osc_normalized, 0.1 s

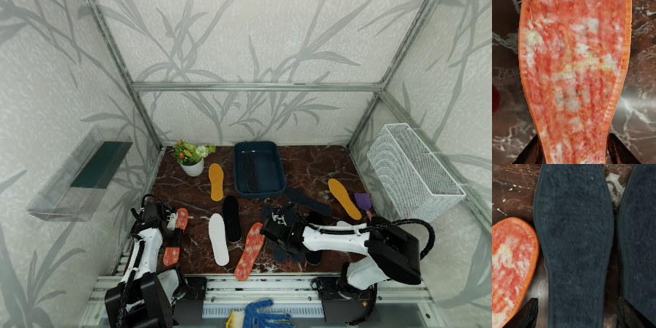R 184 -75 37, 43 7 -90, 15 -99 0, 69. L 165 353 47, 21 1 -98, 1 -100 0, 55. Camera -119 57 878, 64 0 -77, 0 -100 0

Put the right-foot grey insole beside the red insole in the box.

[-0.001, 0.000, -0.018, 0.000, 0.000, 0.000, -0.47, 0.000, 0.000, 0.000, 0.000, 0.000, 0.000, 0.13]
